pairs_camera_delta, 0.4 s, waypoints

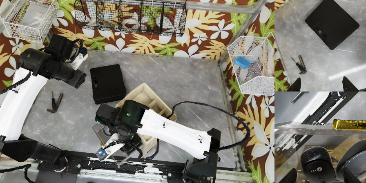R -52 198 659, -14 56 82, -65 -67 35, 68. L -256 -62 709, 3 8 100, 86 51 -6, 65. Camera 887, 3 -52 -86

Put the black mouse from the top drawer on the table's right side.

R: position x=+4 y=+18 z=+28 rotation rx=-3.0 ry=+4.6 rz=-2.7 grip=+1 | L: grip=+1
